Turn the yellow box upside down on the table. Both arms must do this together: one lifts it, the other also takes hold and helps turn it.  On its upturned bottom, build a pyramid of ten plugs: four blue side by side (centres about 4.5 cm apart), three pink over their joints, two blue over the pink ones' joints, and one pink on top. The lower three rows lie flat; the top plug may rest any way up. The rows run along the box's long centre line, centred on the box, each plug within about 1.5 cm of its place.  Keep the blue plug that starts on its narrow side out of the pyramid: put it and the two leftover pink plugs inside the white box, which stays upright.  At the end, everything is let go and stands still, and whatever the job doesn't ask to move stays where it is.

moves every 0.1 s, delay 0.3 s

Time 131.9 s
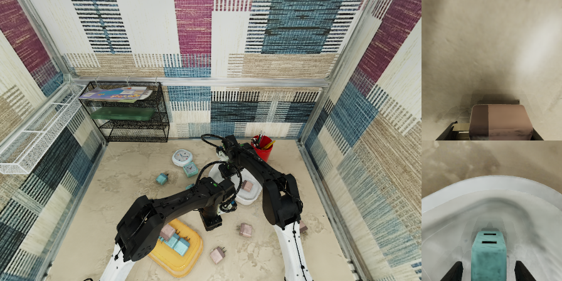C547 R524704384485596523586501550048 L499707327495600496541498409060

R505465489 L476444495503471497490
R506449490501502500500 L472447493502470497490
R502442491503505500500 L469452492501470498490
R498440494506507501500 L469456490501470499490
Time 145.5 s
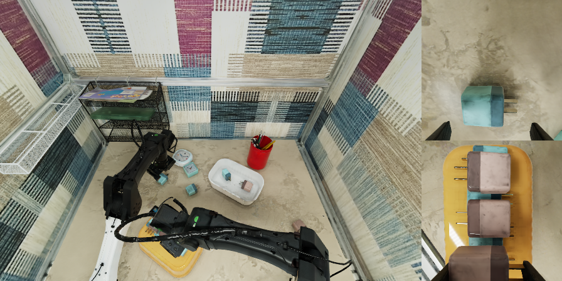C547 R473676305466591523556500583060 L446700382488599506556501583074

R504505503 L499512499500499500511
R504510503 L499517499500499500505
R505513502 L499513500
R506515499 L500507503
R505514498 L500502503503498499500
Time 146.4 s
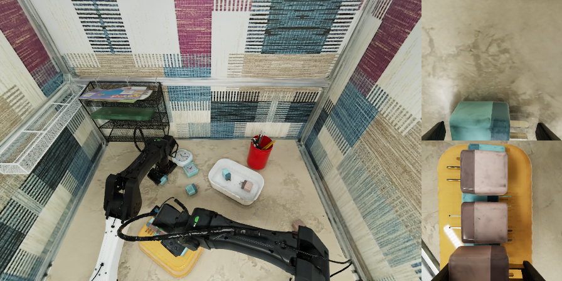C547 R473679307465591523556500583060 L446709382488599505556503582085

R504511499
R506510498 L499497500
R507510498 L499496499
R508510497 L499496499
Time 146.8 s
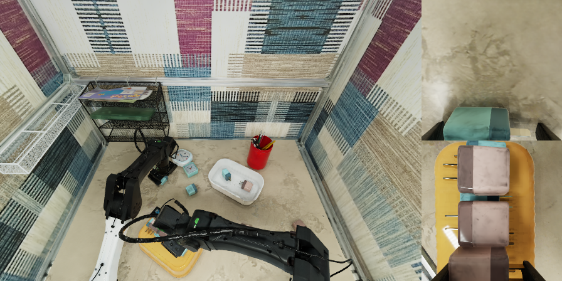C547 R472681307464590524556500583060 L446710382488599505556503583085

R508510497499500497490 L499497499
R509510497499500497490 L499497499
R510510497499500496490 L499497499
R510510496499500496490 L499496499
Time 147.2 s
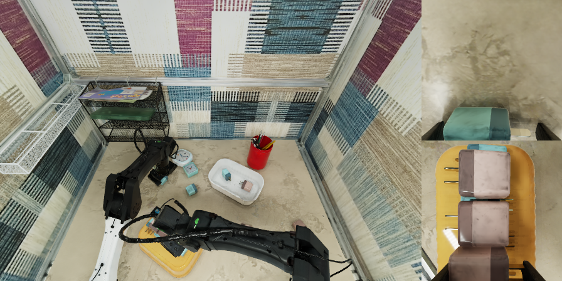C547 R472681307463590524556500583060 L446711382488599506556502583085

R508507497499500496490 L499496499
R501498500 L499496500
R499496500 L500496500
R499496500 L500497500
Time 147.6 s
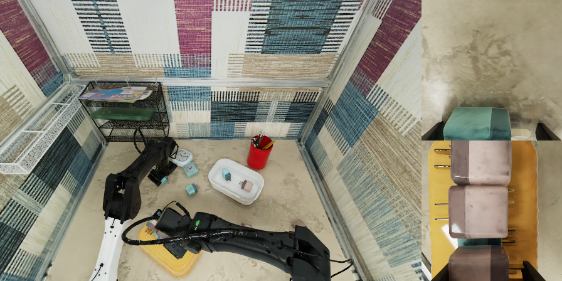C547 R474684306466591523556500583060 L446711382488599506555502583085

R499496500 L502497500
R499496500 L502497500
R499496500 L502497500
R498496501 L502497500
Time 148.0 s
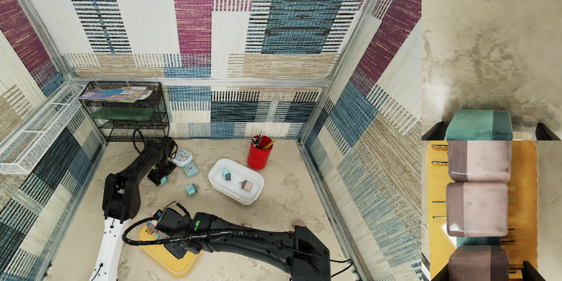C547 R474684306466591523556500583060 L445711382488599506555502584085

R498496501 L502497500
R497497501 L502497500
R496497502 L502498500
R496497502 L501498501
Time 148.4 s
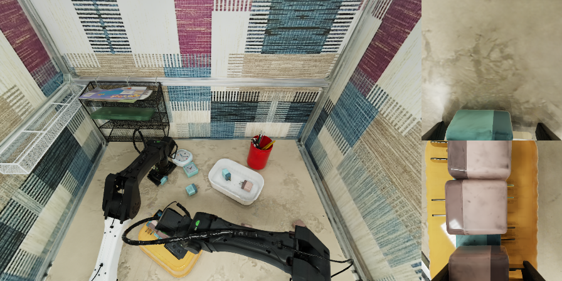C547 R475684306467592523556499583060 L445710382488599506555502584085

R496497502 L501499501
R496497501
R497498501
R497498501
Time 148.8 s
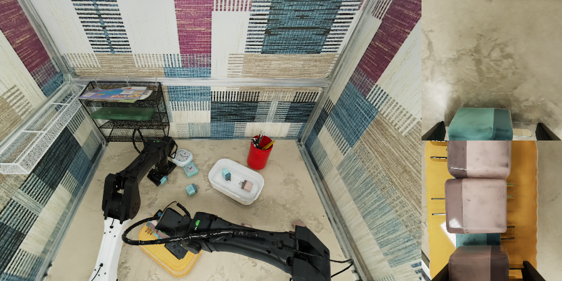C547 R475684306468592523556499583060 L445710382488599506555502584085

R497499501
R498499501
hold
hold
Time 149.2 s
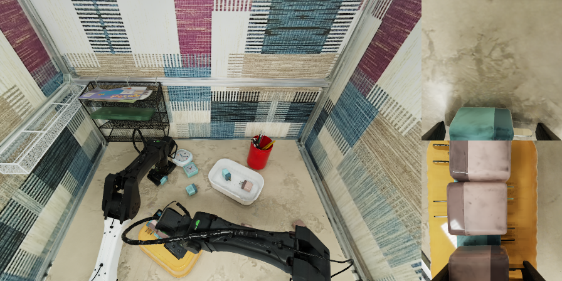C547 R474684306467591523556499583060 L445710382488599506555501584085

hold
hold
R500500500500500500515 L500502500500500500460
R500500500500500500515 L500502500500500500460
R500500500500500500514 L500502500500500500460
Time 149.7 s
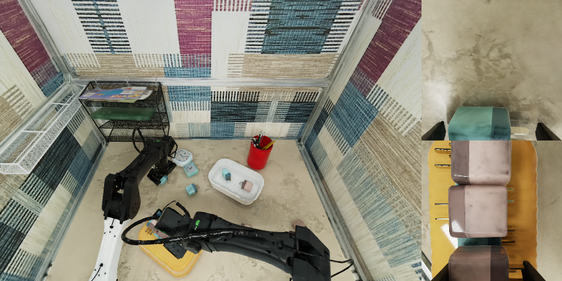C547 R474683306466591523556500583060 L445709383488599506555501584085

L500502500500500500460
L500502499500500500460
L500502499500500500460
R507487498
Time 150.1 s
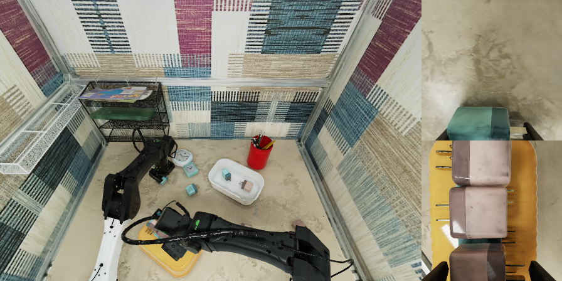C547 R474683306466591523556500583074 L445709383488599506555501584060

R512473496 L499501499
R513474496 L499501499
R513473494500496496500 L498491493
R513478493500492492500 L498481489
R526490496500491489500 L498476488499499500490
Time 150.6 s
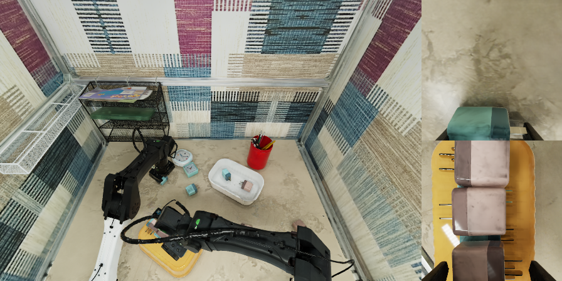C547 R474680306465591523556500583074 L445709382488599507555501584060

R541504500499493487500 L499471492500497500490
R555516502498494486500 L500472493500496500490
R547514501498496489500 L500479495500496500490
R545511500498497491500 L502478490501496500490
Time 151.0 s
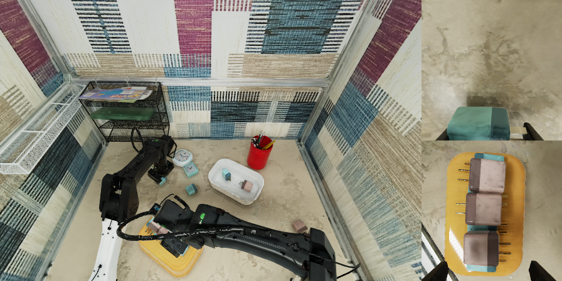C547 R475671306465590524551497586074 L445706380488599506555502584060

R543511499498498493500 L505474485501497500490
R551516499497499492500 L507470481501497500490
R542513499497500493500 L508475485
R541512498497500493500 L507480481
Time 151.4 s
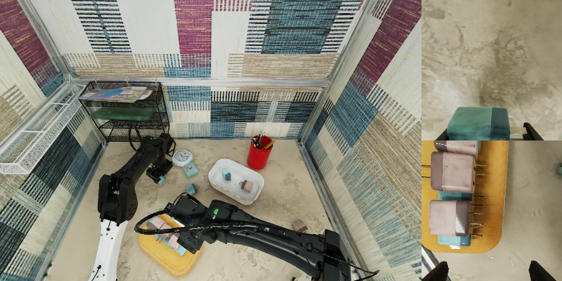C547 R488673309472593524549492587074 L445702378488599505552502586060

R542514498496500493500 L506484477
R552518498495501492500 L506483472498498501490
R542514497496501493500 L506483480
R541514495495501494500 L505481480
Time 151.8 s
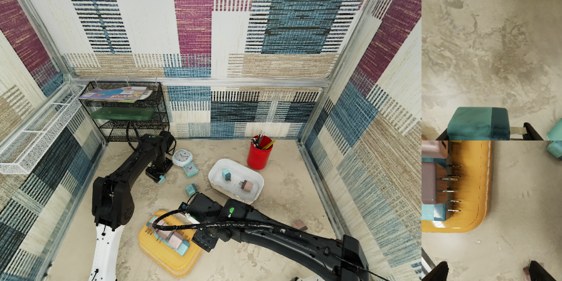C547 R499675310476594524549490586074 L447694374489599506551500586060

R542515495495502494500 L504482477
R551518496494503493500 L504482472
R541514496495502493500 L504484478
R540514494494502494500 L505483478
